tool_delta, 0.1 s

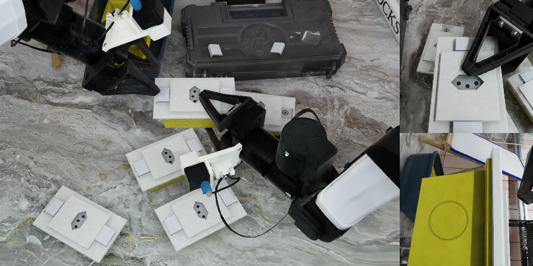R 16 607 431, -71 3 70, -3 -100 1, 52. L -67 537 440, 76 65 -2, -1 -1 -100, 43. Camera 746, 1 84 54, 100 -1 0

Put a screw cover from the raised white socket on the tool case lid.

R501500499500500500460 L494501514500500500501
